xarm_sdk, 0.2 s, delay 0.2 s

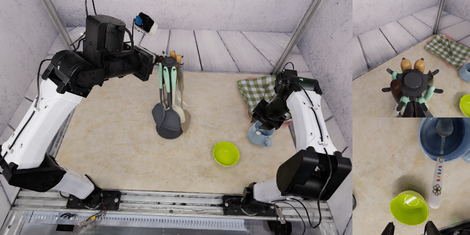R 268 -323 197, 15 13 -98, -61 -77 -19, 30. L 314 59 452, 71 -56 -43, -62 -79 0, 0. Camera -142 -11 825, 56 1 -83, 3 -100 2
right.set_servo_cartesian([268.0, -322.8, 196.9, -168.9, -2.2, -38.7])
right.set_gripper_position(284)
left.set_servo_cartesian([314.1, 59.2, 451.8, 179.5, -64.5, -37.6])
left.set_gripper_position(0)

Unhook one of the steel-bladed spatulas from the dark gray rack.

right.set_servo_cartesian([297.1, -235.1, 218.3, -145.8, -25.8, -17.8])
right.set_gripper_position(286)
left.set_servo_cartesian([314.1, 59.1, 451.7, 179.4, -64.6, -37.6])
